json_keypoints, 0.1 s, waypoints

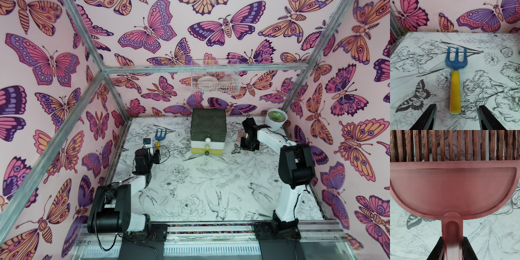R 418 -246 63, 21 -7 -97, -22 -98 2, 21. L 392 308 114, 90 0 -43, 0 -100 0, 47. Camera -105 61 898, 63 0 -78, -1 -100 -2
{"right": {"points": [392.6, -237.8, 180.1, 422.4, -226.4, 62.7, 413.5, -266.2, 63.6]}, "left": {"points": [283.8, 308.4, 165.8, 392.2, 274.5, 114.5, 392.2, 341.9, 114.2]}}

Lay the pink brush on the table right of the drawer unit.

{"right": {"points": [419.9, -249.7, 173.5, 451.4, -245.3, 57.3, 447.6, -264.9, 57.3]}, "left": {"points": [284.0, 308.7, 166.7, 392.2, 274.7, 114.7, 392.1, 342.5, 114.5]}}
